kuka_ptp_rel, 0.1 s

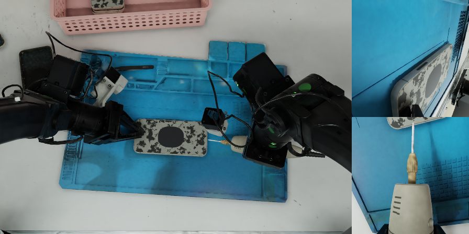R joints 32 85 55 -57 -3 -40, 202 -159 80, 2 7 -100, 96 -29 0, 35. L joints -21 105 41 -4 50 -28, 248 69 21, -5 -80 -60, -4 -60 80, 0. Camera -5 -6 859, 32 0 -95, 0 -100 0

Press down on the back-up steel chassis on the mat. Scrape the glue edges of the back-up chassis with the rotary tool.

R: PTP_REL {A1 -2.52, A2 0.13, A3 -1.73, A4 4.20, A5 -2.55, A6 -1.19}
R: GRIP(0.0)
L: PTP_REL {A1 -0.06, A2 -0.09, A3 -0.24, A4 0.43, A5 0.00, A6 -0.09}
